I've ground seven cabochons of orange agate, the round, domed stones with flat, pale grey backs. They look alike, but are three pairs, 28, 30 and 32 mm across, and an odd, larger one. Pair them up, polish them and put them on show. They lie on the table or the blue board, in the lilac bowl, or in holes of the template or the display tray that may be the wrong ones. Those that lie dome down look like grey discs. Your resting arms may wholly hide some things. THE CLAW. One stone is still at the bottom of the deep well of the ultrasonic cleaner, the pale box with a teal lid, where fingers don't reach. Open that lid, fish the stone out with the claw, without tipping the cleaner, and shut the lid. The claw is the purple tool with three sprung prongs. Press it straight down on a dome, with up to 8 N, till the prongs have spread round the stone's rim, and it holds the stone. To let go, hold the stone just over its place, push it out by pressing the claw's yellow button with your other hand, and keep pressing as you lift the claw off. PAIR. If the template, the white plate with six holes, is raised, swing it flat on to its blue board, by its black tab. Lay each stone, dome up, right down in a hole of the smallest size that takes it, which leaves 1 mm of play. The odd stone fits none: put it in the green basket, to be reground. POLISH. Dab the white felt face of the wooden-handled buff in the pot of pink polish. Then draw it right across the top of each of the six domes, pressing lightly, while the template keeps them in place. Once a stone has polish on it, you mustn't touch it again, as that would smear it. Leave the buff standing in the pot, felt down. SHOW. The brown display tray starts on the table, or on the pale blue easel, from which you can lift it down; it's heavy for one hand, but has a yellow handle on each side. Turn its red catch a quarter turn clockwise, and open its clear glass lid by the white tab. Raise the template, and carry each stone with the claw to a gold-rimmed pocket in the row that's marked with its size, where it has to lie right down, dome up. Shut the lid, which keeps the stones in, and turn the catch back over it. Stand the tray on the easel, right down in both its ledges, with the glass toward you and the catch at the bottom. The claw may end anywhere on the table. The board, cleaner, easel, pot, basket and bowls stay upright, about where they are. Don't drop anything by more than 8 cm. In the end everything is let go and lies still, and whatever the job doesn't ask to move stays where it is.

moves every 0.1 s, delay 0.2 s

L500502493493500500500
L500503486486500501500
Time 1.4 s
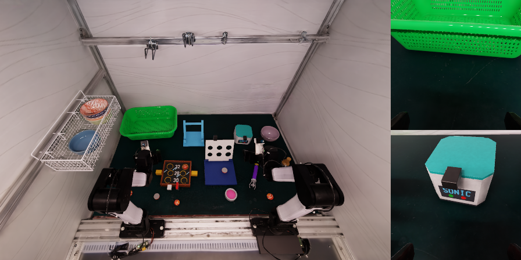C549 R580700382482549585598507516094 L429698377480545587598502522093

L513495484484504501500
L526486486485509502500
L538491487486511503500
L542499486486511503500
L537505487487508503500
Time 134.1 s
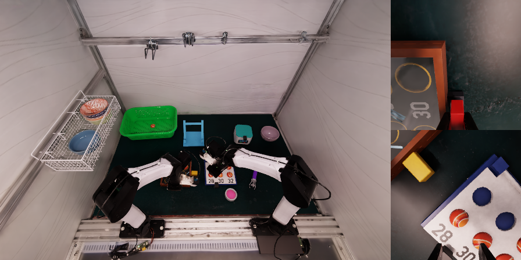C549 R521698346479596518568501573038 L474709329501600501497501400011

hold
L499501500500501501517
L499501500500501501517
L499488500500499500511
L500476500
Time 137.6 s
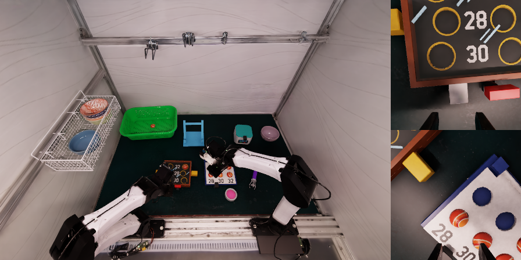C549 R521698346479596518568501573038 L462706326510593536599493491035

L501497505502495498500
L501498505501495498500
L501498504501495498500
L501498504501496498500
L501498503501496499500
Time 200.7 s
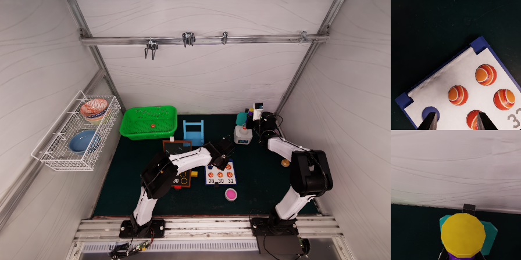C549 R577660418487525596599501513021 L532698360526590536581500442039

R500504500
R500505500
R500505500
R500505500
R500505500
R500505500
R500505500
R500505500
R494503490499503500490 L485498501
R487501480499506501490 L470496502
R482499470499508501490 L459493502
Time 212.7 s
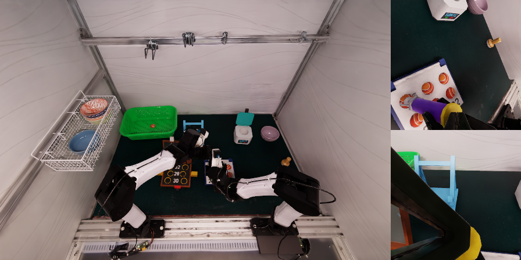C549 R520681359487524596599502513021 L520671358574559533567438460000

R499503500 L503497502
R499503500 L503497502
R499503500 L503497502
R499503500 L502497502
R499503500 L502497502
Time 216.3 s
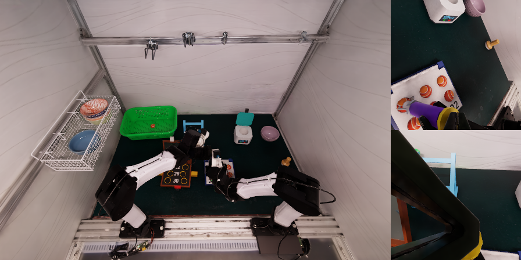C549 R520682359487525596599501513021 L522671358575557534566437459000

R502499499 L500495500
R502499498 L500498500
R502500498 L500500500
R502500499
hold
hold
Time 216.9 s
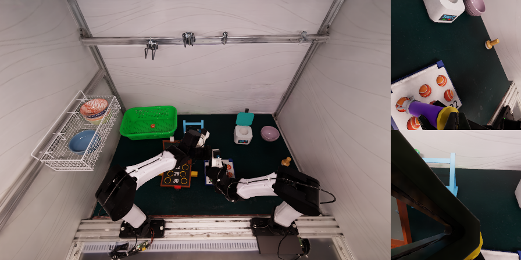C549 R520682359487525596599501513021 L522671358575557533566437459000

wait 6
L499499501
R500499501 L498500501
R500498502 L498500501500500501500
R500496502 L498501501
R500494502 L498501501
R500492503 L497501501
R499489503 L497496501
R498486503 L498491501
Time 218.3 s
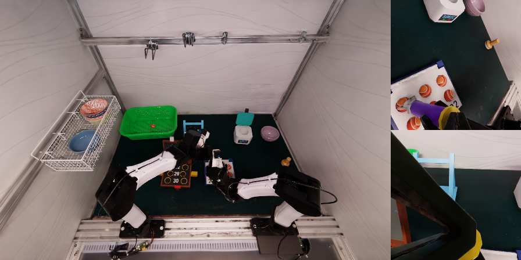C549 R521682359487525596599501513021 L522671358575557534566437459000

R498482503 L497487501
R496479504 L498482501
R495481505501501503490 L498483502
R494485505501501503490 L498487502
R495489505501500503490 L498491501
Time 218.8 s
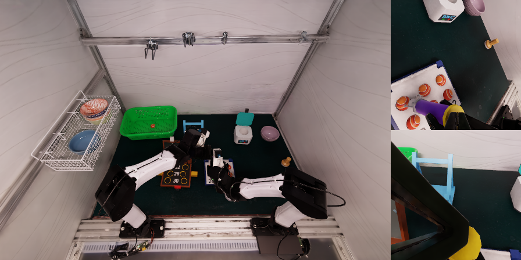C549 R522680358488527596599499513021 L522669358575558533566437459000

R495490504501500503490 L498493501
R494489505501500504490 L498493502
R494489505502500504490 L498493502
R495490504502500504490 L498494502
R496493502501500503490 L499496501
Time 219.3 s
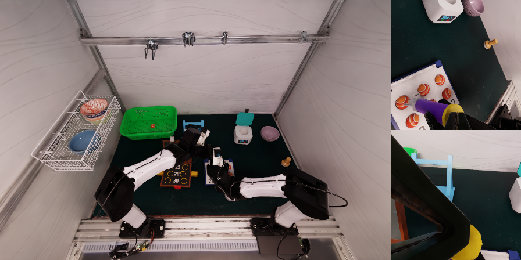C549 R522679359489527596599498512021 L522668358574558533567437460000

R497495502
R498496501
hold
hold
hold
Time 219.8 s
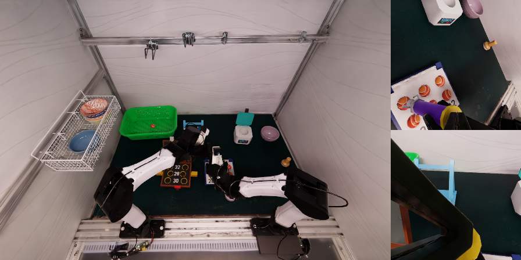C549 R521677359488526596599500512021 L521666359574558534567438459000

R499500500 L499486501500500499500
R499501500 L498471503501500498500
L498472503
R505500500494499498490 L486475507
R510499500487498496490 L475482509499501500500
R513499499484497495490 L470484512
R518505498478496493490 L482487506
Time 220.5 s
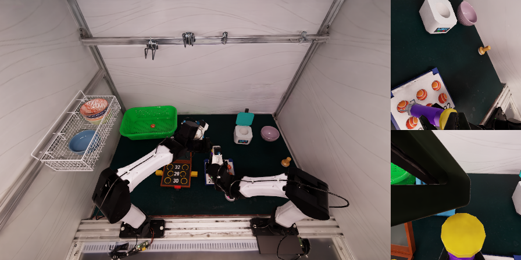C549 R521674360487527595599503512021 L517658362575556535567438459000

R522517494473495489490 L495492497499503500500
R527527492468494486490 L502498492499504500500
R531531490466493486490 L503499493499503500500
R534536487465493486490 L504497495
R536539485464493486490 L504496496
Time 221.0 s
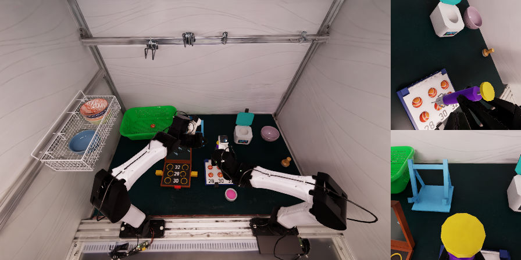C549 R527667363487545588599505512021 L512655365574558535568438460000

R536540483464492487490 L504495498
R536540482464491488490 L502496499
R536541481464491489490 L502498499
R535542481464490489490 L502499499
R533545480463490490490
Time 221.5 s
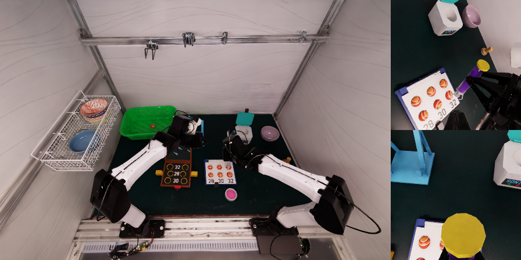C549 R544673365491575566599501512021 L512655364574557534567437460000

R533545479463489490490
R532544478463489491490
R531543477463489492490
R530542476463490493490
R529542474463490493490
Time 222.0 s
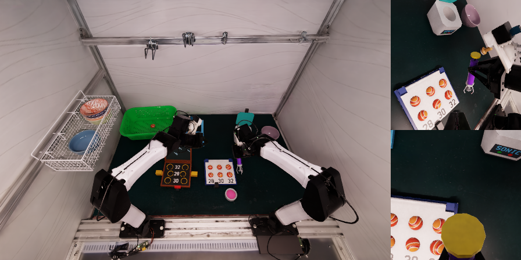C549 R558684366496593537599498516021 L512655364575557534567437459000

R527541472462491494490
R524540471463491495490
R517531471470493497490
R513528470472493497490
R511524471474494498490
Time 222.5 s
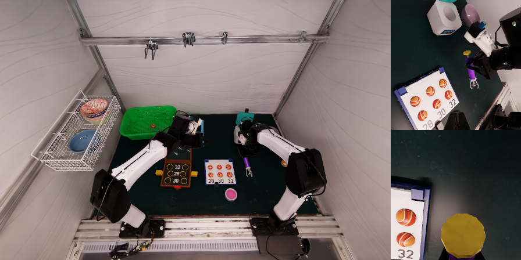C549 R568696367503600506598496521021 L512655364575557534567437459000

R510524474474495498490
R509522473476496498490
R508520471478497499490
R506517471480497499490
R505516473481497500490
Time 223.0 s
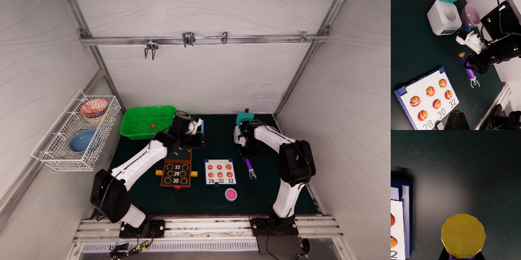C549 R572702366506600492597496524021 L512655364575557534567437459000

R504517474482498500490
R504515474482498500490
R503515473483498500490
R502515473484498500490
R502513473485498500490
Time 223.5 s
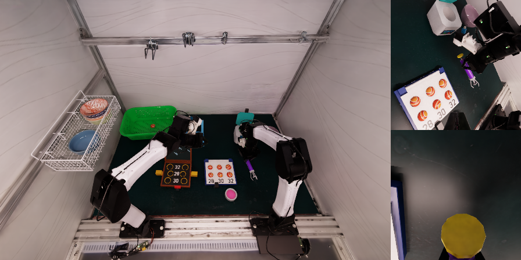C549 R573705366507599488597497525021 L512655364575557534566437459000

R502512473485498500490
R502512473485498500490
R502512473485498500490
R502512473485498500490
R502512473485498500490
R502510475486499500490
R502505478489500500490
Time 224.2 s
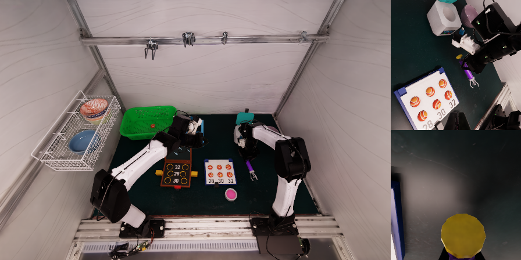C549 R573707365507599484596498527021 L513654364575557534566437459000

R502501484493500500490
R501499490496500500490
R501499495
hold
hold
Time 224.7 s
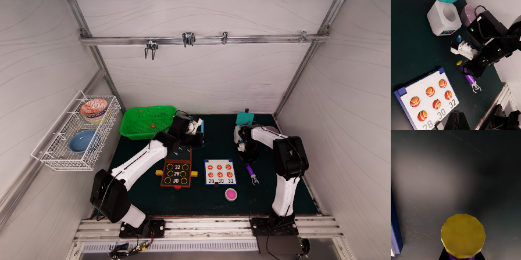C549 R573708359507596475596500527021 L513654364575557534566437459000

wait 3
R500499502
R500499502
R500499502
R500499502
R500499502
R499505502
R499511502
R500514502
R500516502
R499514503
R499513503
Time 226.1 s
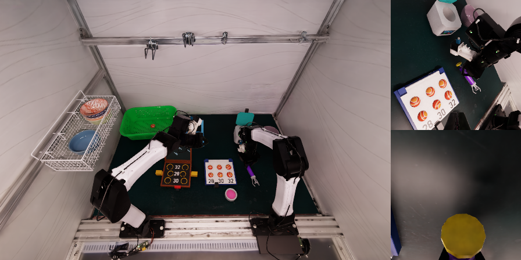C549 R573710358507596474596501527021 L513654364575557534566437459000

R499513503
R499514502
R500514501
R500514500
R500512501499500500522
